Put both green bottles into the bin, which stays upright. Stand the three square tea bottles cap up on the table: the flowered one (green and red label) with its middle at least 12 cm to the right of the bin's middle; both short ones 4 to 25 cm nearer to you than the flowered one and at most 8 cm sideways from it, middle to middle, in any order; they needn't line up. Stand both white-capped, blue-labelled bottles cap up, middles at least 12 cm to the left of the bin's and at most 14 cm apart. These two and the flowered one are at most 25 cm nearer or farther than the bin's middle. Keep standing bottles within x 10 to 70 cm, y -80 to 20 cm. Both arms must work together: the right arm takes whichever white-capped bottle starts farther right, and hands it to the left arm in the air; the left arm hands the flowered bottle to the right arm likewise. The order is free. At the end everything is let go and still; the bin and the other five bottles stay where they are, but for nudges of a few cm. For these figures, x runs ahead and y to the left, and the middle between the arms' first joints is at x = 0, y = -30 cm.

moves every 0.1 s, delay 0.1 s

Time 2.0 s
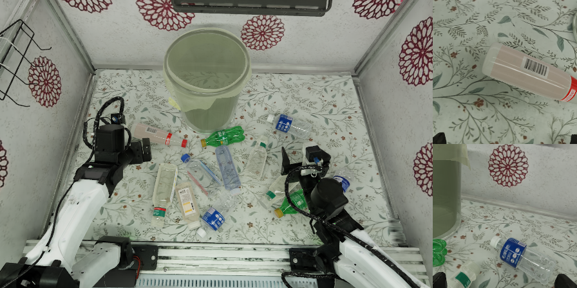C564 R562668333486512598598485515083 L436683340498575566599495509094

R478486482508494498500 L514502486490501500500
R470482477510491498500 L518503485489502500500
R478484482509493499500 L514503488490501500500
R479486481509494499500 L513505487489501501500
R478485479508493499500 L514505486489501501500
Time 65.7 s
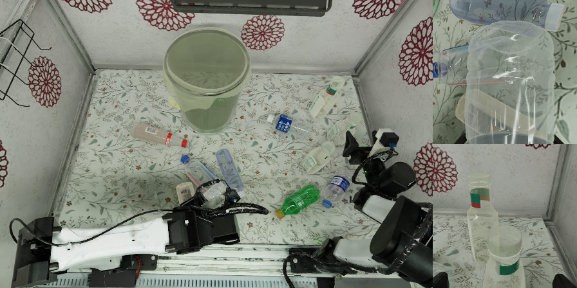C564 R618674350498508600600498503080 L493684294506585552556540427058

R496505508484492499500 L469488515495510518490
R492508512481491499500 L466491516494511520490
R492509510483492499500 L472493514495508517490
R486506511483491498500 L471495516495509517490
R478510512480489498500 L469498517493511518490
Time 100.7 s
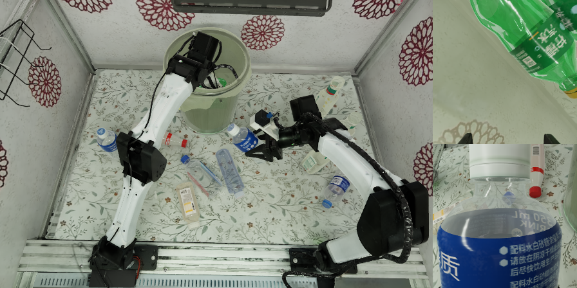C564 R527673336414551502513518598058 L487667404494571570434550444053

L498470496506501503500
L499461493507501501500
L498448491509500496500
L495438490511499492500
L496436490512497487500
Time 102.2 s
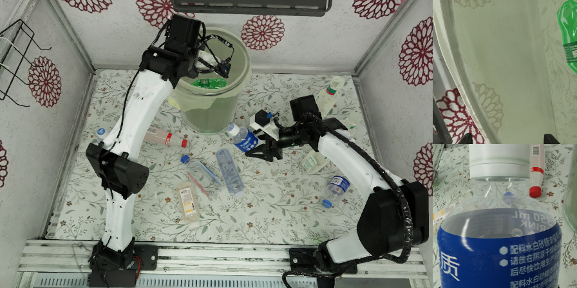C564 R527673336414551502513518598058 L487641397514561578478579442053

L515465474502496467500
L516465474502496467500
L517466473501496467500
L518467472500496467500
L518467471500496468500
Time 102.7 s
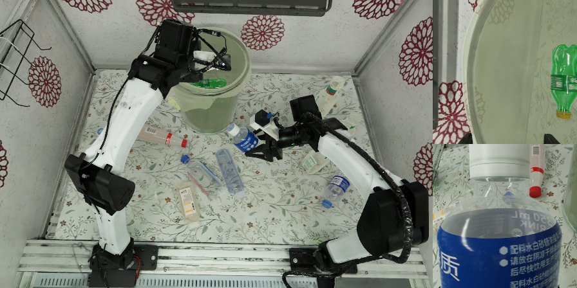C564 R527673336414551502513518598058 L489636388527558577511577437053

L517468469499497468540
L519469468498497468540
L520469467498498468521
L520470466497498468500
L519474465496498468500
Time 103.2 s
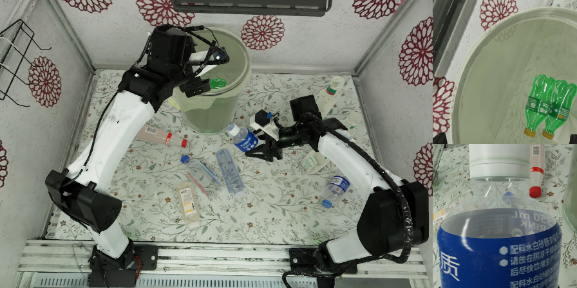C564 R527673336414551502513518598058 L491632379539554575540563434093

L518477464495497468500
L517481463494497469500
L517483462494498470500
L517485462493498470500
L516487461493497470500
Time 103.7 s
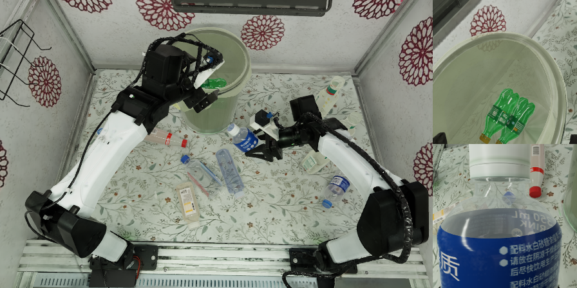C564 R527673336414551502513518598058 L495633366550550571561538430093

L516489462492497470500
L516490462491497471500
L516491464491497471500
L515492464491497471500
L515496465490498471500
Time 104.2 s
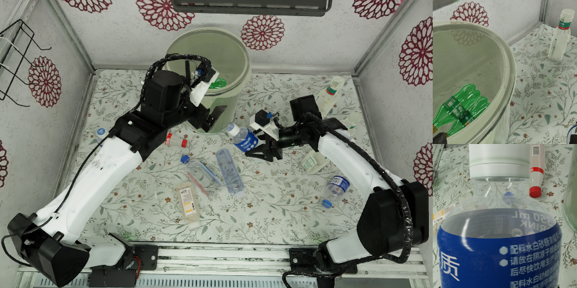C564 R527673336414551502513518598058 L499637353560545566572505431093

L515498467490498471500
L515500470489498472500
L515502472489498472500
L514503474488498472500
L513504475488498473500
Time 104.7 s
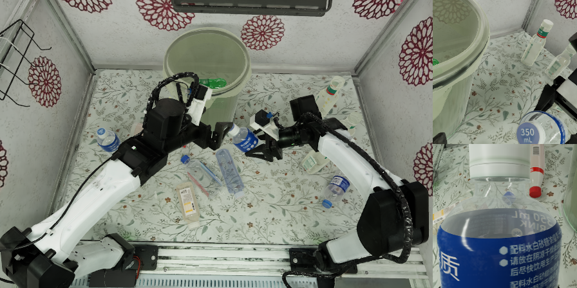C564 R527673336414551502513518598058 L502645342568541561573471438093

L512503476488498473500
L512503477488498473500
L511503478490498475500
L510502480492499479500
L509498483494500482500
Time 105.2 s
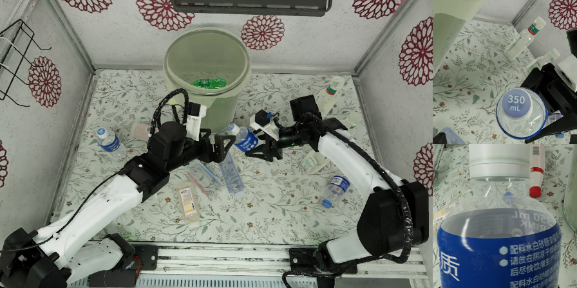C564 R527673336414551502513518598058 L505656335574537556566442453093

L506491487498500485500
L505490488500501489500
L504491488501502491500
L504493488502502493500
L503496488502502494500
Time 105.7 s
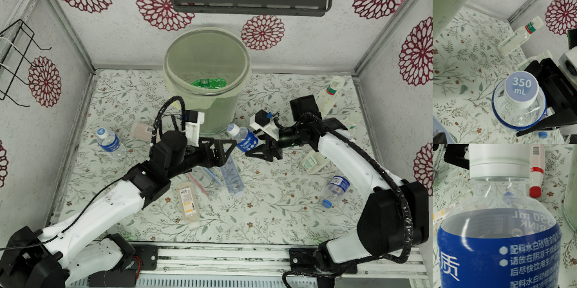C564 R527673336414551502513518598058 L506660333576535555561431460093

L503497488502502495500
L503496489502502495500
L502495489502502495500
L502492490503502496500
L502491491504502496500
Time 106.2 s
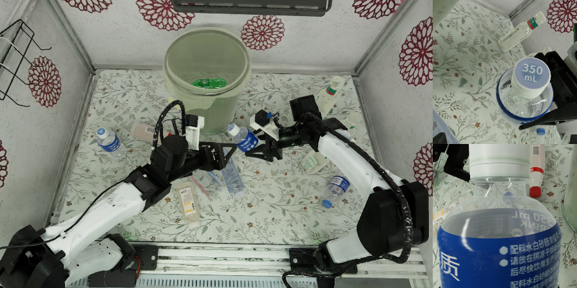C564 R527673336414551502513518598058 L507663331577535554559428463093

L502489492505502496500
L502489492505502496500
L502489492505502497500
L502489492505502497500
L501490494504502497500
